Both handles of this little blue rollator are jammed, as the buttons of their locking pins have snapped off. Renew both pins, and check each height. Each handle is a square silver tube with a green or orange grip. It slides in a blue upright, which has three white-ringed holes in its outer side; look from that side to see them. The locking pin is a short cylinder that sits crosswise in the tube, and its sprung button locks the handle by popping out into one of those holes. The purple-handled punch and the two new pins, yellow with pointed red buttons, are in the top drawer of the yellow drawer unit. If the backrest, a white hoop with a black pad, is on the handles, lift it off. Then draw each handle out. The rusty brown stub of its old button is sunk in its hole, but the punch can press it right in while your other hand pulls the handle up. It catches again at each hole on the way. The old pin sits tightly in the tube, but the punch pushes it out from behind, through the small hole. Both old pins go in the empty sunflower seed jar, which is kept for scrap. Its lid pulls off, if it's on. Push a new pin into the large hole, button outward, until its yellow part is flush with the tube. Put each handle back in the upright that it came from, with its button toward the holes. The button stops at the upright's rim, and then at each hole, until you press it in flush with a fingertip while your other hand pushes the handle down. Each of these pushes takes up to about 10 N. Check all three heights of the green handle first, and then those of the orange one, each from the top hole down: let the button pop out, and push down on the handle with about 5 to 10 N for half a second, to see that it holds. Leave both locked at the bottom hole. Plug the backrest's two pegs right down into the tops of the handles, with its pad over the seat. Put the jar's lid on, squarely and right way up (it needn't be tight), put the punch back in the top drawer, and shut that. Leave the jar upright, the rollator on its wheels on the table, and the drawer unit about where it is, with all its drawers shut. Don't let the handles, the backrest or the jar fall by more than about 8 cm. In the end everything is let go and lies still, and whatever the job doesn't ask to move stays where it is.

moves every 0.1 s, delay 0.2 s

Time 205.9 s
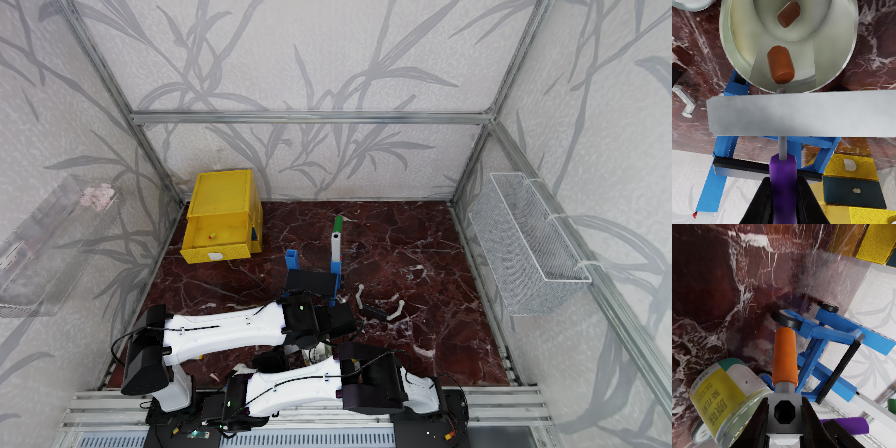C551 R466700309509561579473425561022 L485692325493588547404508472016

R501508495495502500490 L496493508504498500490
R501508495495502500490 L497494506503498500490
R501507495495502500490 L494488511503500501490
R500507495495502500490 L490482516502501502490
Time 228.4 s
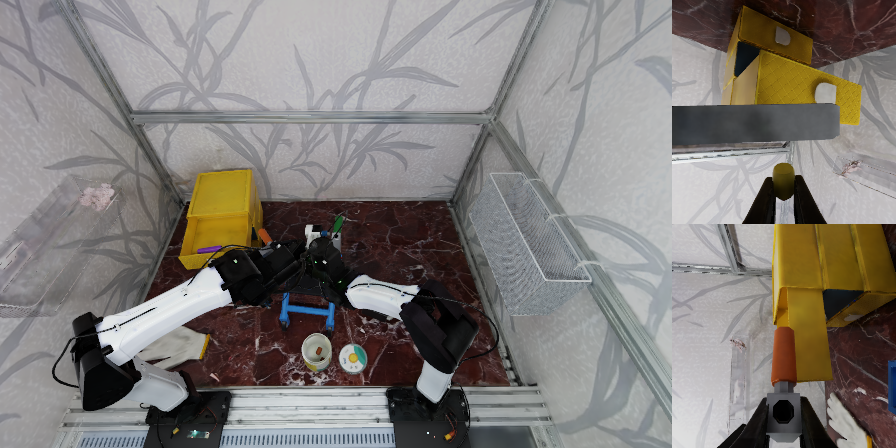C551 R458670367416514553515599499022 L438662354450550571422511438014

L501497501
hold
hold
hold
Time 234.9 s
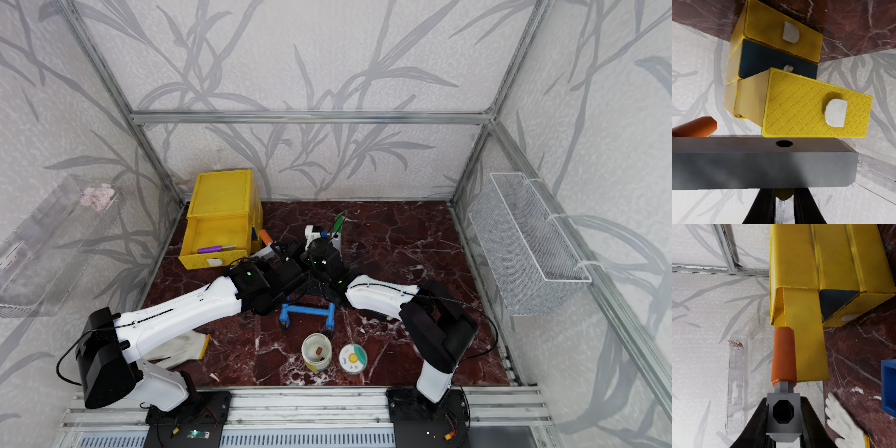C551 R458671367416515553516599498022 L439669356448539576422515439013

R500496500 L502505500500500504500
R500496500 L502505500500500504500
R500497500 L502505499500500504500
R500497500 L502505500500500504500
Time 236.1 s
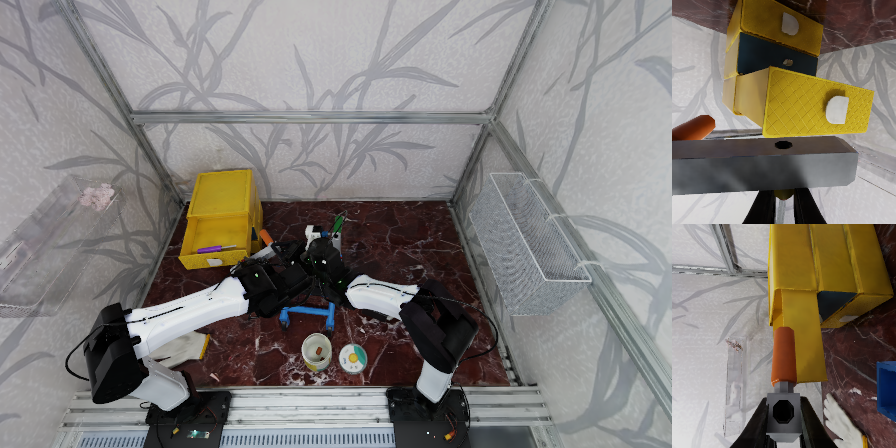C551 R458671368417516553517598498022 L440669356445534577422513439013

R499496500 L500502499
R499496500 L500502499
R499496500 L500502499
R499496500 L500502499
R500496500
R500496500 L500500500
R500496500 L499497500
R500496500 L499496501
R500496500 L499494501
R500496500 L499494501500500500508
R500496500 L499494501
R500496500 L499494501500500499514
R500496500 L499493501500500499509
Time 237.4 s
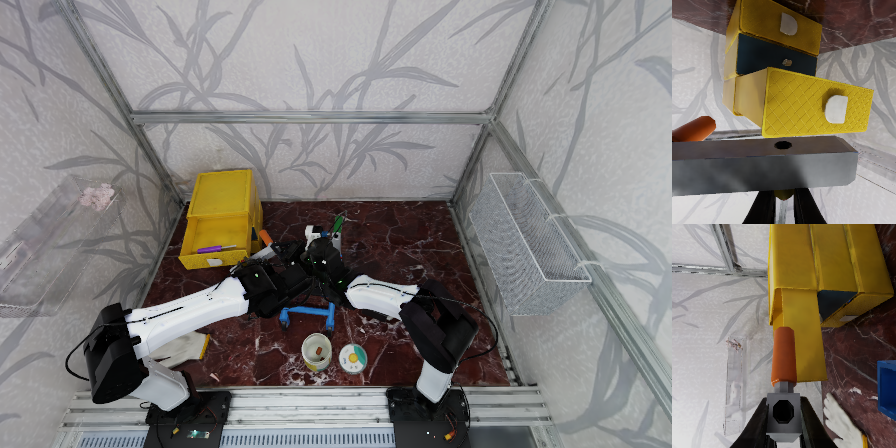C551 R458671367417516553517598498022 L440669356445534576422512439013

R500497501 L498491500501500499516
R500497501 L498489501501500498510
L500484496501499498512
L504480492501499498506
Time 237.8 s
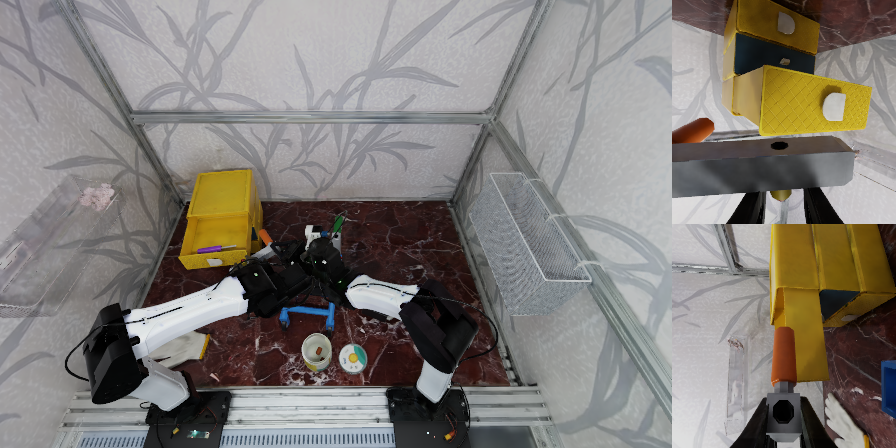C551 R458671367416514553516599499022 L439668355445535576422510439030

R500502500 L508477489502500498509
R501508500499501497500 L510477489504500499507
R502511500498501495500 L511481490508502492507
R502512500498501495500 L511484492512504485500
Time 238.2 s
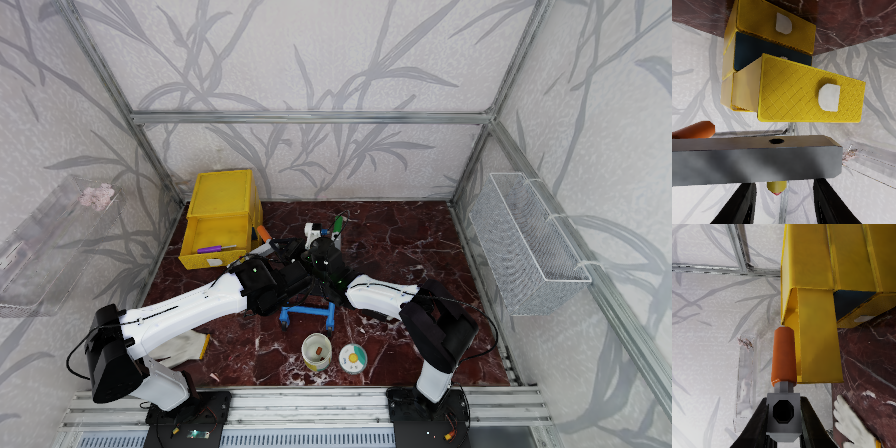C551 R457667368416509553512599501022 L440665353446538575422511438043

R502512501498501495500 L510486492515505480506
R502511501498501495500 L511485492517505476505
R501509500499500496500 L513486495518505474506
R501506500 L515489498517505473500
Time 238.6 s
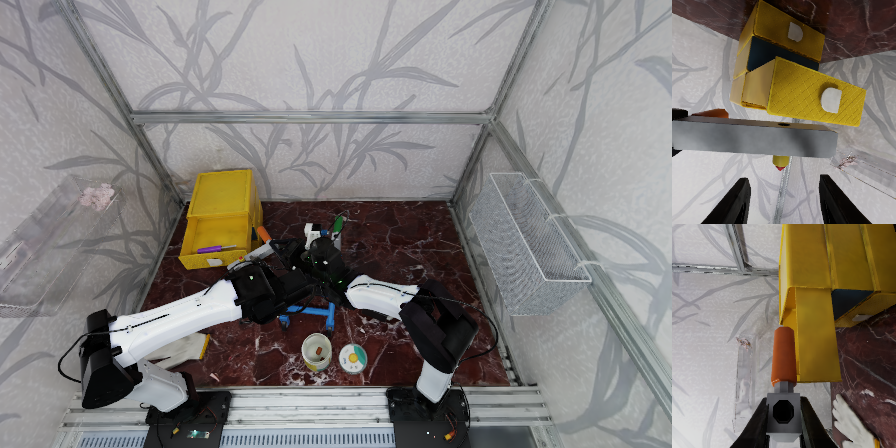C551 R457668367416511553513599500022 L443663349453541578422522442050

R501502500 L516492500517504473506
L517492501517503472505
L517493503517502471506
L516494504517502470500
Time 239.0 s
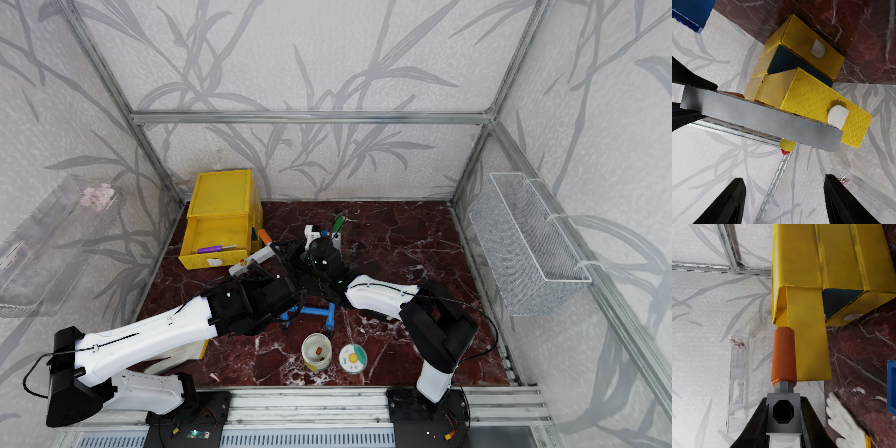C551 R457670367416514552516599499022 L444664346467542585426544449057

L513493505517501469506
L513491506517501468505
L511489507517500468506
L508488508518499468500
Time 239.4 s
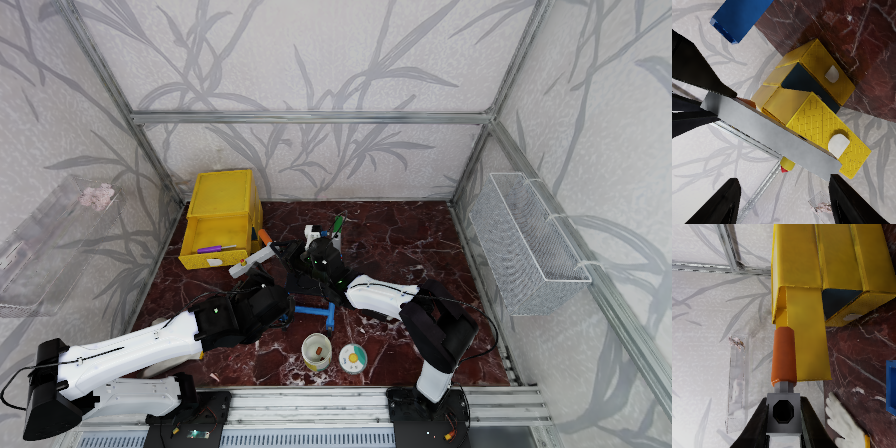C551 R457670367416514552516599499022 L447668346479540589437564456064

L505486507518498467506
L502484507519498467505
L499481507519497466500
L496480506519497466500
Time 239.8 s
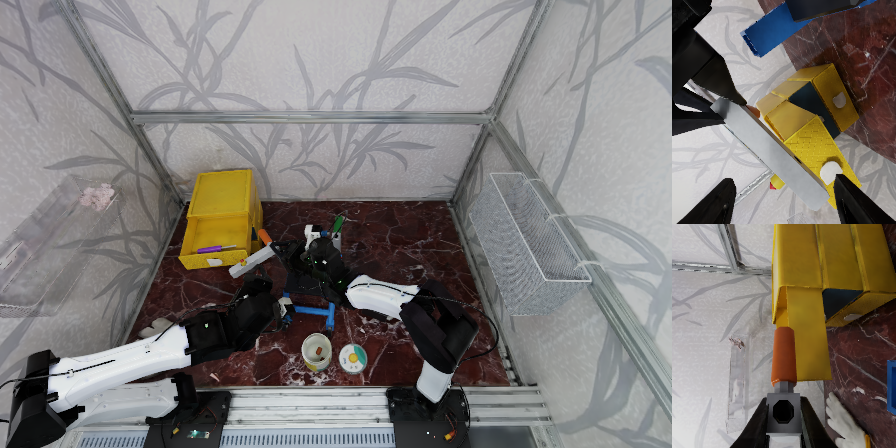C551 R457670367416514552516599499022 L448671346490536593453581464071

L494479505519497465500
L493478504519497465500
L491478502520498465500
L490477501519498466500
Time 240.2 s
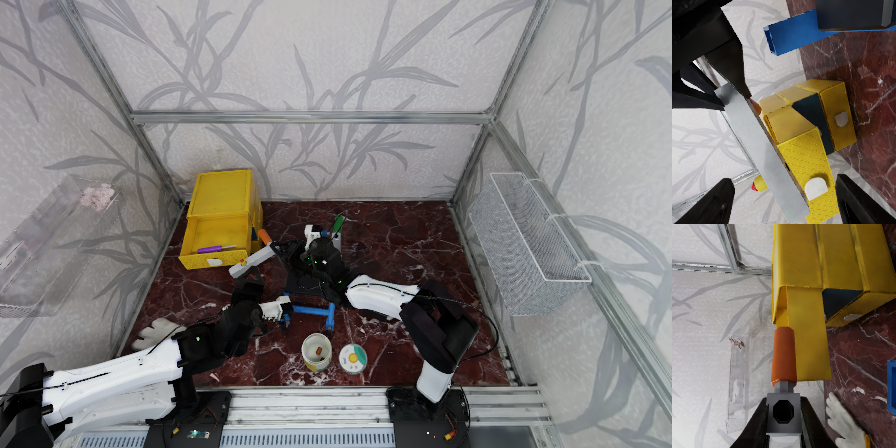C551 R457670367416514552516599499022 L446674346498527596473593474072

L491475501517497471500
L492473501515497475500
L492475501513497478500
L489481500511497480500
